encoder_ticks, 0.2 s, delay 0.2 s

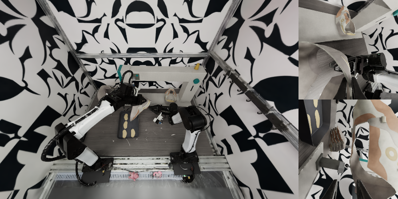R joints 10 111 36 77 -63 -103, 351 -89 148, 29 96 0, -24 8 97, 28. L joints -37 97 91 -31 19 -37, 345 -40 267, 36 -72 -59, -32 -69 65, 6. Camera -71 -41 802, 62 -5 -78, -7 -100 1
2167,3308,2455,2921,1334,881,28,1631,3151,3079,1700,2270,1622,6

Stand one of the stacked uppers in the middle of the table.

2174,3294,2450,2913,1337,875,29,1631,3152,3083,1702,2271,1622,0
